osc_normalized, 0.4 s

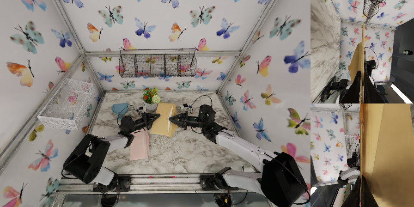R 277 -34 249, 23 96 -16, -5 -15 -99, 1. L 308 43 235, 38 -92 10, 5 13 99, 5. Camera -52 60 796, 63 0 -77, -1 -100 0

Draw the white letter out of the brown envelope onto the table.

[-0.065, -0.242, 0.015, 0.000, 0.002, -0.002, 1.00, 0.004, 0.021, -0.005, 0.001, 0.001, -0.005, 1.00]
